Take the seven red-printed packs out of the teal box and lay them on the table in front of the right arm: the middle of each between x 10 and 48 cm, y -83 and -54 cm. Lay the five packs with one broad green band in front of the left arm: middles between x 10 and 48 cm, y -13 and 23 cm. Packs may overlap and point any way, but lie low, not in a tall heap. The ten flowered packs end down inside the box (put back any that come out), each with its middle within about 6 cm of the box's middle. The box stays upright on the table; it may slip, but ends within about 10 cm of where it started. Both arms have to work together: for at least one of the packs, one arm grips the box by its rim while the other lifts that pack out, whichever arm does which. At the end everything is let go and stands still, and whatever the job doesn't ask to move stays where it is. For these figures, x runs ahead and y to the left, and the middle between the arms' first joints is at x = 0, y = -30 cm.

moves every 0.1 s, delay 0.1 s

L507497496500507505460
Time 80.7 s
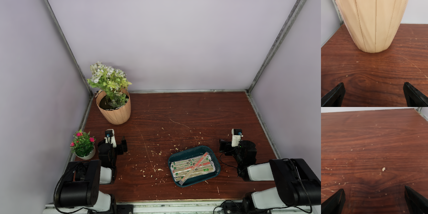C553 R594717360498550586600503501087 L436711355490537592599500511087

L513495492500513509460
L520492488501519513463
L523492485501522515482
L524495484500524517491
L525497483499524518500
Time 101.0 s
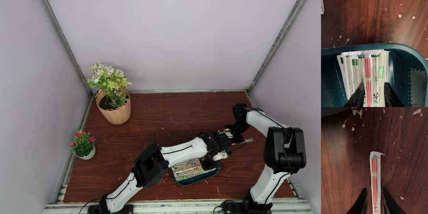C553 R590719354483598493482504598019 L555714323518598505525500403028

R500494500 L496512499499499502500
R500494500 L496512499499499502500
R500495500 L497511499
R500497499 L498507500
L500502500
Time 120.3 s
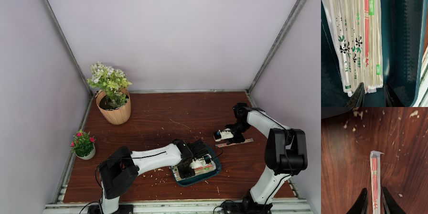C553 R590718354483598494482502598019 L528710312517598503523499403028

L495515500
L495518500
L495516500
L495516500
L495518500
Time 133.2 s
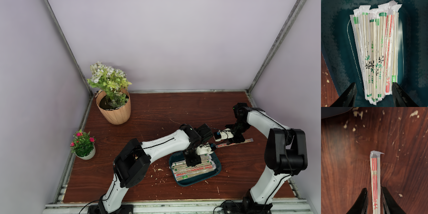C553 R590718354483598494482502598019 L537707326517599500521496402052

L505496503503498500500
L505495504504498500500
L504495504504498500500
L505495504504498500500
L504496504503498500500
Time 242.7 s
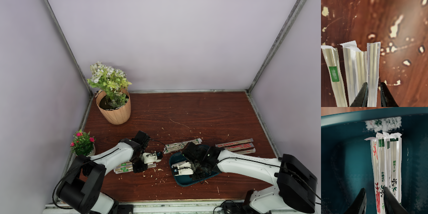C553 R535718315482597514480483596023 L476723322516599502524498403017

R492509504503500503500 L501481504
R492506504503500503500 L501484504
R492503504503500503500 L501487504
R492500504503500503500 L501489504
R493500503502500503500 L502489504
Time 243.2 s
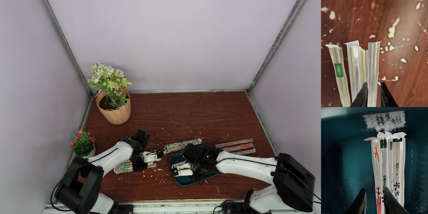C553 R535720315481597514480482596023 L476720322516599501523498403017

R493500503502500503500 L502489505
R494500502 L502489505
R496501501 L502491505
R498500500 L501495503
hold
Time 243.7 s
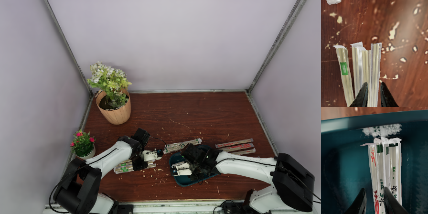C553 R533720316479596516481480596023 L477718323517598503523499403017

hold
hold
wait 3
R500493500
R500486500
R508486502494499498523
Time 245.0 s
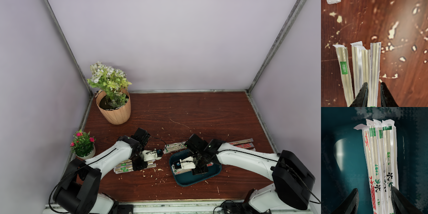C553 R539718319483598504481492598046 L477717323517598503523499403017

R505500493491494500500
R500502494495495501500
R499503497496497502500
R499506498497498501500
R500508497497498501500
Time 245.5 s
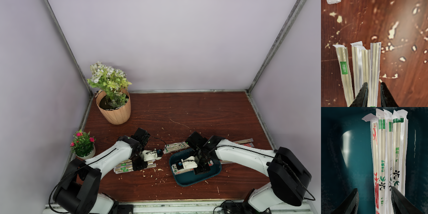C553 R541719318485599497477500597046 L477717323517598503523499403017

R500509497497499501500
R500507497497499501500
R500503498498499502500
R500501499498499502500
R500501498497499501500
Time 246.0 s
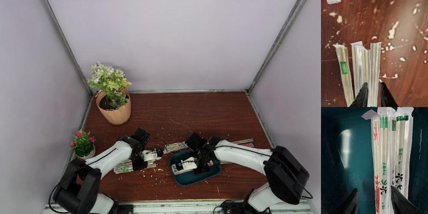C553 R541721318485599496477500597046 L477717323517598503523499403017

R500500498498499501500
R500499498498499501500
hold
hold
hold
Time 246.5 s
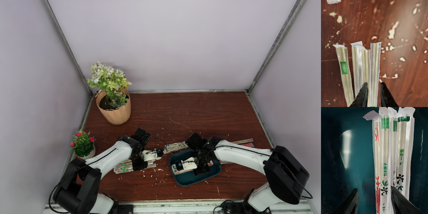C553 R541721317484599495476501597046 L477717323517598503523499403017

hold
hold
R500491501
R500483501
R492483500500500500481
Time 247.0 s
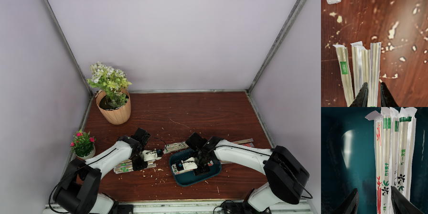C553 R541721317484599494476502597046 L477717323517598503523499403017

R484487499501500501481
R479492497501500501489
R476496494
R477499495
R479499497
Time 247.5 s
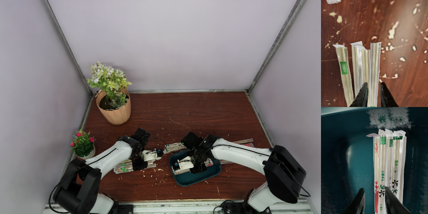C553 R535717316483598494474502597027 L477717323517598503523499403017

R482498498
R487501500
R492504501
R495506502
R496508502
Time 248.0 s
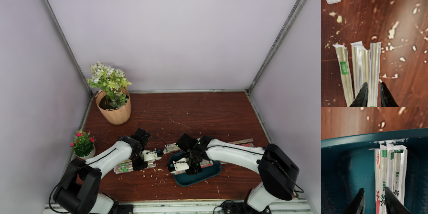C553 R531718315484598493475503597027 L477717323517598503523499403017

R497510501
R498510500
R499508499
R499505499
R499504499
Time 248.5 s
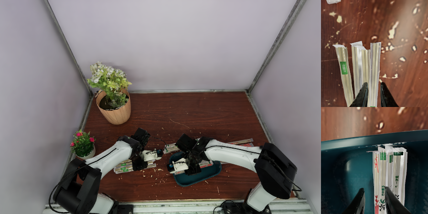C553 R530720315483598493475502597027 L477717323517598503523499403017

R499504499
R500503499
hold
hold
hold
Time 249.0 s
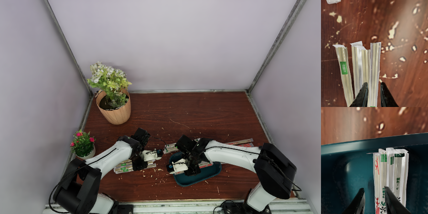C553 R530721315483598494476502597027 L477717323517598503523499403017

hold
hold
hold
R500502500499501500490
R500505500499502500490
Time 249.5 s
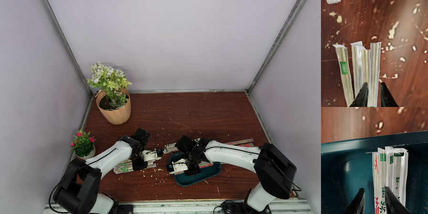C553 R530721315484599495476501597025 L477717323517598503523499403017

R500507500499502500494
R500507500
R499507500
R498506501
R499504501
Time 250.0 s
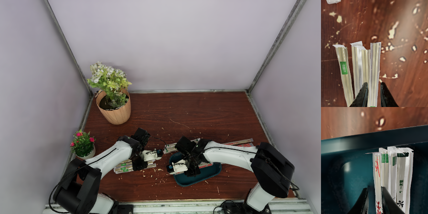C553 R530724315484599494478502597017 L477717323517598503523499403017

R499502501
hold
hold
hold
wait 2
R500500500500500500484
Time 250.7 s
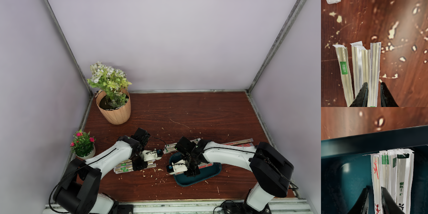C553 R530724315484599494478502597017 L477717323517598503523499403017

R500500500500500500484
R500500500500500500495
hold
hold
hold
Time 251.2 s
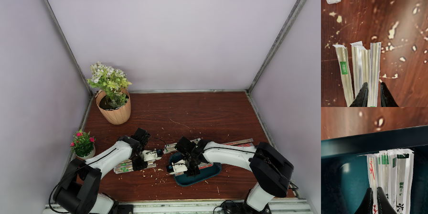C553 R530724315484599494478502597005 L477717323517598503523499403017

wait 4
R501496498
R501492495
R502491493
R502490491
R502490490
R502490492
R501490494
R501491497
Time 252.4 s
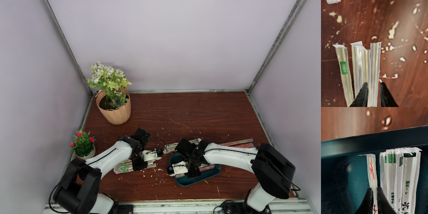C553 R531724313485599494478503597004 L477717323517598503523499403017

R500491497
R500491498
R499491499
R499491499
R499491499
R499492499
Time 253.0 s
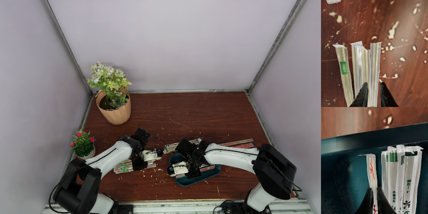C553 R531723313485599494478503598004 L477717323517598503523499403017

R500495499
hold
hold
hold
hold
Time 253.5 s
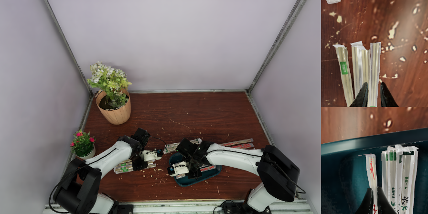C553 R531722312484598494478502597004 L477717323517598503523499403017

hold
R499487501
R500474501
R498461501
R496453503
R498454502
R502457499
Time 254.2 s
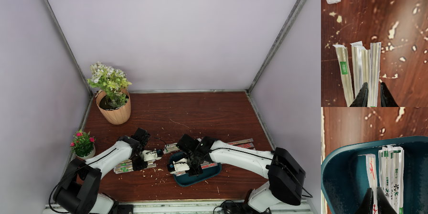C553 R530711313482598495478500597004 L477717323517598503523499403017

R516473506
R527486515
R537496522
R538499527499500499497
R536501524
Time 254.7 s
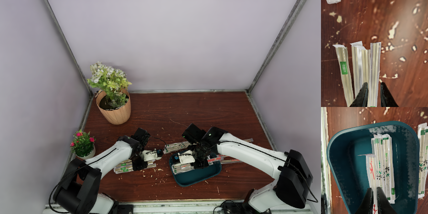C553 R537702318483599496481501598004 L477717323517598503523499403017

R535502523499496500497
R534502522499496501497
R534502523499495501497
R533502522498495502497
R533502523498495502497
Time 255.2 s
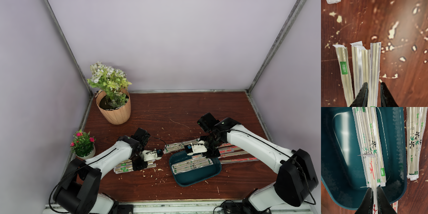C553 R552703330484599497484500599004 L477717323517598503523499403017

R531502524498495502497
R530502526498495501497
R529502527499495501497
R531503527499495502497
R532503526498496502497
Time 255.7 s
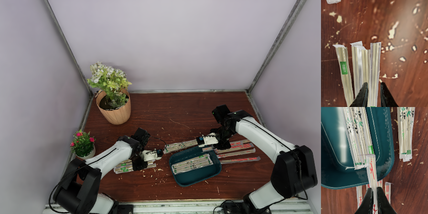C553 R566703340484599497484501599004 L477717323517598503523499403017

R532503527498496502497
R531506527498495502497 L500486500500500500508
R530509525498495502497 L501471500500499500508
R529517523498496502497 L510461502501499500505
R527523522498496502497 L517458501
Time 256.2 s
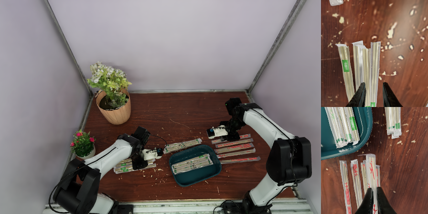C553 R579704351484599497484500599004 L477714323517599502524498403024

R523531520498497502497 L526469499500498500500
R520535521500497502497 L533481497
R514539519501497502497 L537493498497496501500
R511544515501497502497 L539500501497496502500
R506538508500498502497 L540501503499495501500
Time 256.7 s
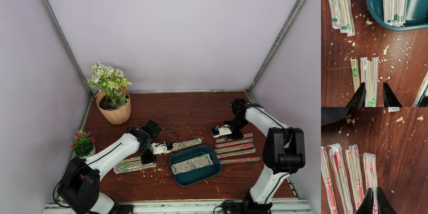C553 R588715358484599496484502599004 L489704325517598503523499403024

R504529505 L542499505500495500500
R502517505 L543498506501495499500
R502511504 L544498507501495499500
R502510501498499502515 L544499507501495499500
R502510498497499502515 L544499506501496500500
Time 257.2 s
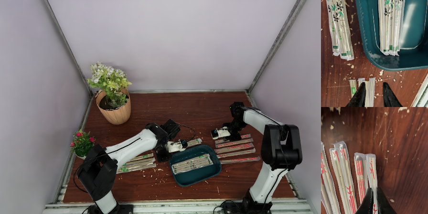C553 R589722360484599497482500598005 L506704328516599503525498403024

R502495497497499502512 L544499506501496500500
R502480497497499502500 L543500505500496500500
R502466497497500502522 L542500504500496500500
R503455497498500502522 L541501503500496501500
R509453489499500502512 L541501502500497501500
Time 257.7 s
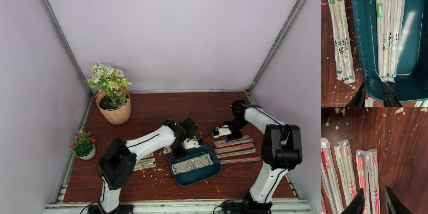C553 R589717360484599496482501598034 L524704332517598504528499404024

R515453480 L542501502499497501500
R522458473 L540505502499497501500
R525463471 L538509502499497502500
R517474478498498501500 L523510499499497502500
R508484486498497501500 L513519497499498502500
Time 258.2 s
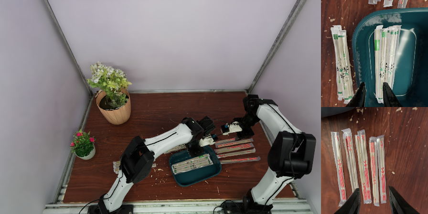C553 R597703355483599496484501599040 L541705335518598505530499405024

R501490493499497501500 L505524496499498502500
R499493496 L507527498
R499493498 L506525497
R499493499 L505525497
R499493500 L504521496
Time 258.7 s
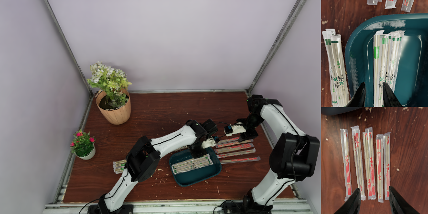C553 R598701352483598494483503598040 L543710335516599504532499405024

R500494500 L504520497
R500496500 L504520497
R499498500 L504519497
L504519497
L503519497
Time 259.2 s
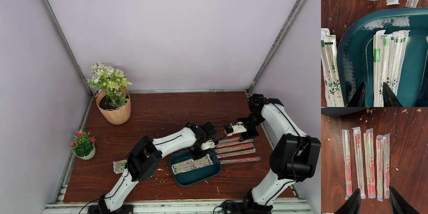C553 R598700352483598494482502598040 L544715335517599504532499405024

L503519497
L502516496
L503513496
L502511496
L502510496
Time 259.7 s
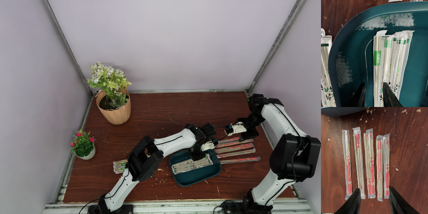C553 R598700352482598495482502598040 L544717335517598504532499405024

L502510496
L501510496
L501509496
L500506497
hold
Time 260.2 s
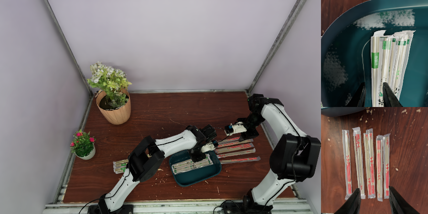C553 R598700352482598495482502598040 L544720334516599504532499405024

hold
hold
hold
hold
L500502500500501500487
